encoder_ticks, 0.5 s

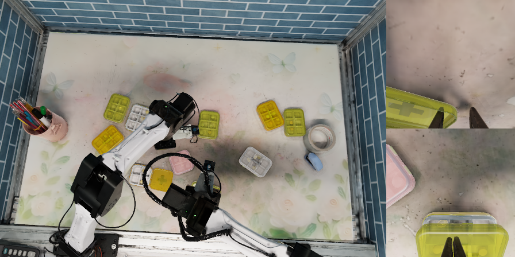R joints 64 97 61 -49 21 73, 186 -59 52, 34 -8 -94, -18 -98 2, 2. L joints -34 134 108 -73 -8 44, 350 91 19, -5 21 -98, -98 -19 1, 26. Camera 174 -27 948, 23 1 -97, 5 -100 0
2776,3147,2736,1487,2283,2881,2,1660,3567,3273,1216,1962,2544,26

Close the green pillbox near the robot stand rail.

2766,3168,2712,1541,2269,2867,2,1660,3567,3273,1213,1962,2544,26
